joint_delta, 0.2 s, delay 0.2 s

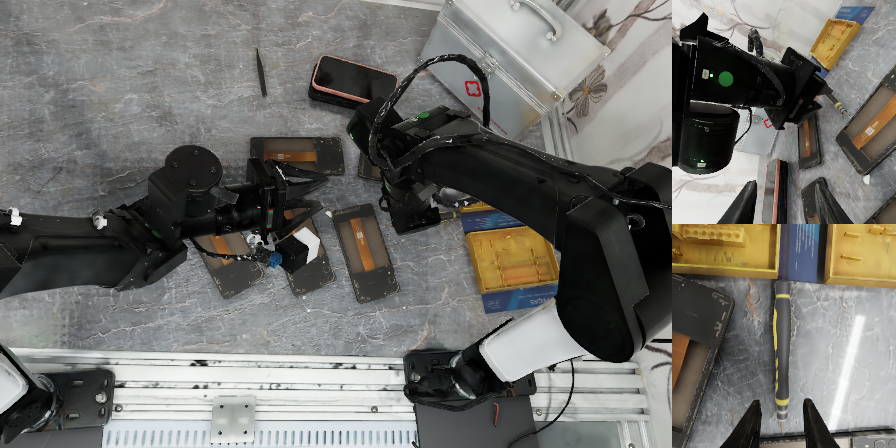R joints 27 97 58 -58 20 110, 250 -234 48, 5 -36 -93, -99 -15 0, 29. L joints -46 99 34 52 27 71, 246 -66 135, 26 -94 -21, -46 7 -88, 42. Camera -8 10 707, 34 -17 -93, -6 -99 15

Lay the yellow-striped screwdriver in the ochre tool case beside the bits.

R502529473553499502499 L500500500500500500499
